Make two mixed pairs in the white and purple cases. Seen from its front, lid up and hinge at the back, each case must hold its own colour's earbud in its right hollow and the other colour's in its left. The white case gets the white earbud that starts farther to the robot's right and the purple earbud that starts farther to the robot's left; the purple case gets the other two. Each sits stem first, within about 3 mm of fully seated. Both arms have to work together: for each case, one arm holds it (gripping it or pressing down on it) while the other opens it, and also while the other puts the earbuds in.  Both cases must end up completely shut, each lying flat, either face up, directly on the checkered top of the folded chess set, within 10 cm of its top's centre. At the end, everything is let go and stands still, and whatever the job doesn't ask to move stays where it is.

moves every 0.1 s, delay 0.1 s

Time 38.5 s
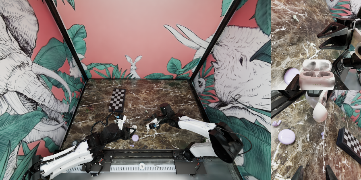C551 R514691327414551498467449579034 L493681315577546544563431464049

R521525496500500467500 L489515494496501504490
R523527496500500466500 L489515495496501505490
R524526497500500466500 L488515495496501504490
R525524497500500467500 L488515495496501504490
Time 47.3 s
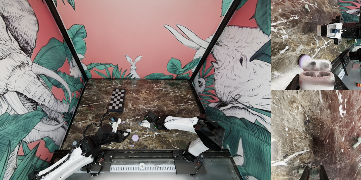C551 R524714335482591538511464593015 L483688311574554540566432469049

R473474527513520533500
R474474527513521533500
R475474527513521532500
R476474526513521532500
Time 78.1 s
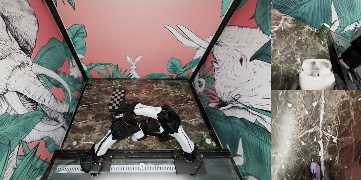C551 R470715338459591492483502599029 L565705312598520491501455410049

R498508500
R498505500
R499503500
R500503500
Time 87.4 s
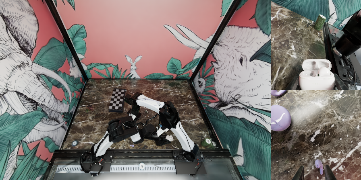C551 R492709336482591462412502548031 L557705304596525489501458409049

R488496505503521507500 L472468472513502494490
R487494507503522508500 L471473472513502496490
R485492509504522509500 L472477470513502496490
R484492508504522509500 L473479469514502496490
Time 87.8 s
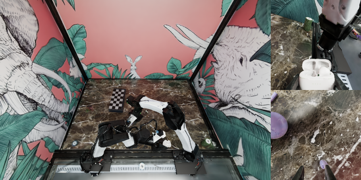C551 R493710335476591467421502561031 L549698295597522488496466406049

R484492508504522509500 L474482468514501496490
R484492508504521509500 L476486467514501497490
R484492508504521509500 L479488469514501496490
R485491509504519509500 L482491473514500496490
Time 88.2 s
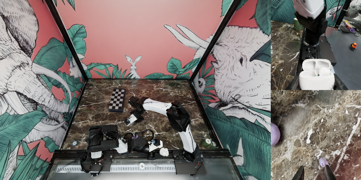C551 R492710335466591475437498577031 L541694281596522485490479403049

R485491509505516508500 L485494481512499497490
R485491509505516508500 L488494486510498497490
R486492508505516507500 L490493490509498497490
R487493507505516507500 L491493491508498497490
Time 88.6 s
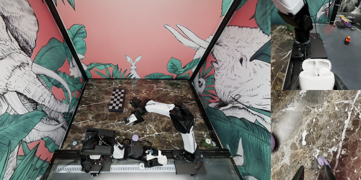C551 R492709335460590481450496586031 L537694272596523485487489401049

R486492508506514507500 L492494492507499497490
R487491508506511506500 L493494497505498497490
R486491508506515507500 L495494501503498497490
R487491508506521508500 L496494503502498497490
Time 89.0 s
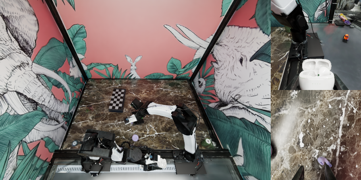C551 R492710335458590487460494591031 L536694268596523485486494401049

R488491507507526508500 L496494503
R485489510508529509500 L496495502
R483487513508531511500 L495497501
R483487514508532511500 L496497501
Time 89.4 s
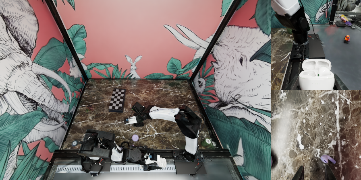C551 R492711333455589500481491598031 L535693269597522487488496401049

R484487515508533511500 L498495501
R484486515509533512500 L500495500
R485485515509533512500 L500497500
R486484515509533512500
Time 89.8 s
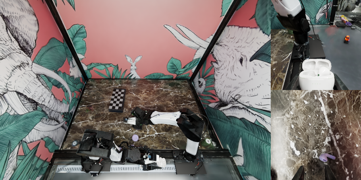C551 R491712333456588516509487599031 L535692269597520487488497401049

R486483516509533513500
R487483515509534513500
R489484514509534513500
R489483514509534513500
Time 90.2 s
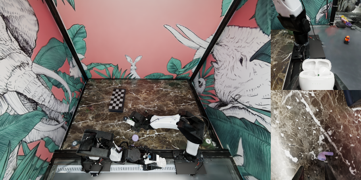C551 R490712333459586532536483592031 L535692269597520487488497401049

R490484513509534513500
R491486513508534513500
R491487513508534512500
R491489513508535512500
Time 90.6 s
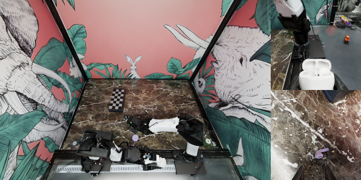C551 R489710334466582547561482577031 L535692269597520487488497401049

R491491512508535511500
R494493511508535510500
R496494510508534509500
R497494510508534509500
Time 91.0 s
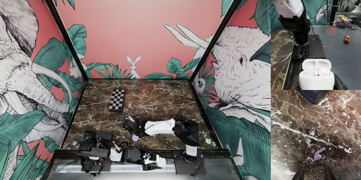C551 R488709335477578558582483555031 L535692269597520487488497401049

R498495508508534508500
R500495507508534508500
R501496506508534507500
R503497505509534507500
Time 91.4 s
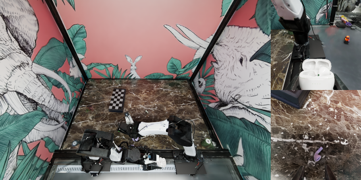C551 R486708336492576565595486528031 L535692269597520487488497401049

R503497505509534506500
R505498503509533506500
R506498503509532505500
R507498502509532504500
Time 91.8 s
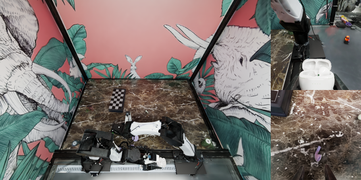C551 R485708336508574567600492497031 L535692269597520487488497401049

R507498502509532504500
R508499500509531503500
R510499500508522501500
R510499500507513499500
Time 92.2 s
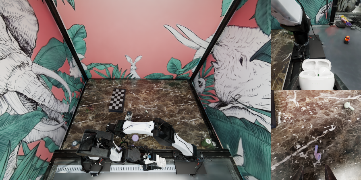C551 R485707337524573564595497468031 L535692269597520487488497401049

R509499500507506498500
R503500502506503498500
R499500503506501499500
R498500503506500499500
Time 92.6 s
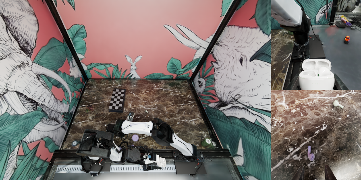C551 R488707336529573562592497460031 L535692269597520487488497401049

R497501503505500499500
R497501502504500499500
R498500502
hold
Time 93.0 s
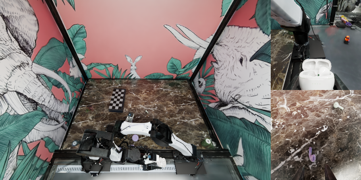C551 R487707337531570565591498459031 L535692269597520487488497401049

hold
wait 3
R501507504
R501513508500501500500
R502518510499502500500
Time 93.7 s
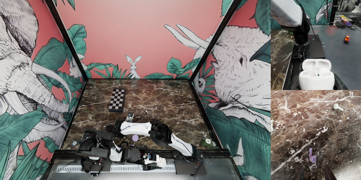C551 R487707337531569566591498459031 L535692269597520487488497401049

R502518509
R503518509
R502516507
R501516505
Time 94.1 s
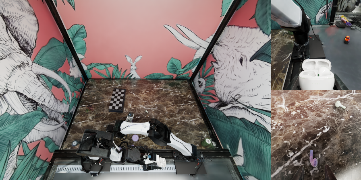C551 R487711339532569566591499458031 L535692269597520487488497401049

R503518504
R504518504
R504518504
R504517503
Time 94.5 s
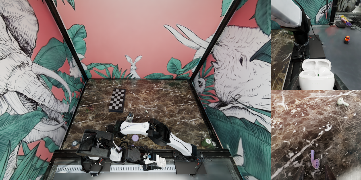C551 R487713339531569566591499458031 L535692269597520487488497401049

R504514503
R504512502
R504510503
R504510503
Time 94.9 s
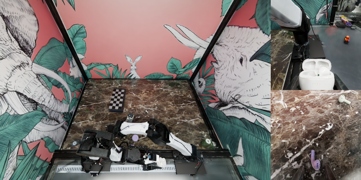C551 R487715339531569566591500458031 L535692269597520487488497401049

R504509502
R505509502
R504508502
R502506501
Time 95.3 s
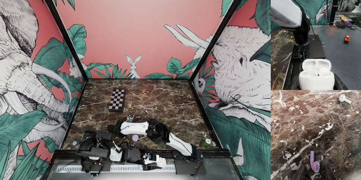C551 R487716340531569566591499458031 L535692269597520487488497401049

R500503500
R500502499
R500502499
R500502499
R500502498
R500502499
R500502498
R500502498
R500502498
R500500498
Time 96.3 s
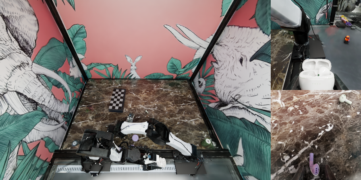C551 R488716341532568566591498458031 L535692269597520487488497401049

hold
R500499498499500501478
R500499498499500501478
R501499498499500500488
R502499497
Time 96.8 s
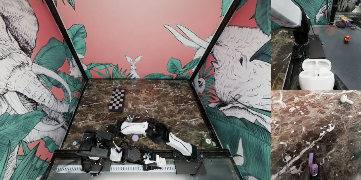C551 R487717341531568567591500458013 L535692269597520487488497401049

R502499497
R502499497
R502491497498501500507
R502482497
R504473496497500500500 L498501505500502500490
R506465495496500501500 L496502509
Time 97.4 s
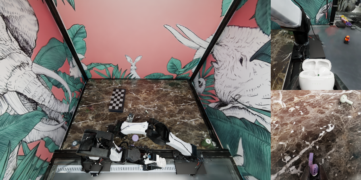C551 R487717341531568567591499458013 L535692269597520487488497401049

R515457492492500506500 L493503516500505499490
R525451491489499510500 L492501522500506497490
R522454493490499511500 L493498517501507496490
R518457494489499515500 L494497513501509494490
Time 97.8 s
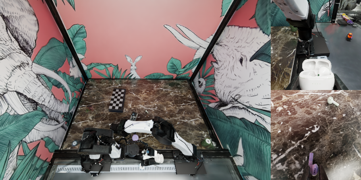C551 R496710337532575558591494458013 L532694275597522486487495401049

R517464492487498515500 L493500511502511494490
R519472490488497512500 L494501512502510495490
R519467490487497515500 L494501514502510495490
R519466489486497516500 L494498514502512493490
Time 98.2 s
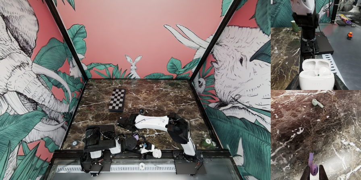C551 R505703335524585546591497459013 L530695281596519481482495402049

R516469490488497514500 L495500512502510494490
R517468489487497515500 L496500513503511494490
R520470486484496516500 L498497514503512492490
R517475488487497513500 L500496512503511493490
